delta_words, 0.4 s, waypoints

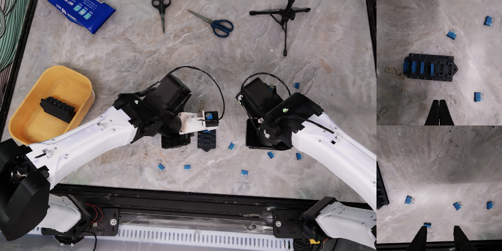R 166 749 204, 4 99 12, 100 -3 -8, 32. L -18 768 227, 46 89 5, 6 3 -100, 0. Camera 845, -3 95 31, 100 3 0

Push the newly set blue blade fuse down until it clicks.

R right 6 up 11 away 5 tipnear 8 ccw 3 close 3 L right 15 up 5 near 30 tipaway 25 ccw 3 tipleft 3 open 1
